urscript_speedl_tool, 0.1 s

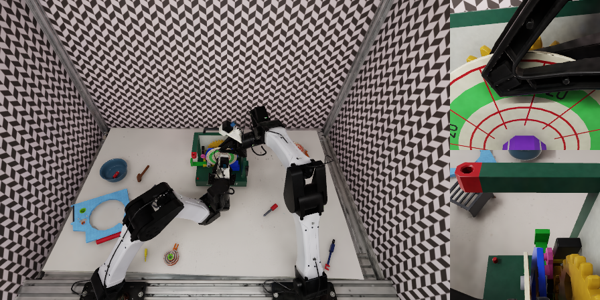R -10 676 566, -88 47 3, 2 -2 100, 11. L -13 735 547, -2 -1 100, 100 9 2, 25. Camera 870, 0 77 64, 100 0 0

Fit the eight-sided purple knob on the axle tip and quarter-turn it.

speedl(in_tool([0.000, 0.000, 0.000, 0.00, 0.00, 0.00]), a=5) # right
rq_move(208) # right
speedl(in_tool([0.000, 0.000, 0.000, 0.01, 0.00, 0.02]), a=5) # left
rq_move(151) # left
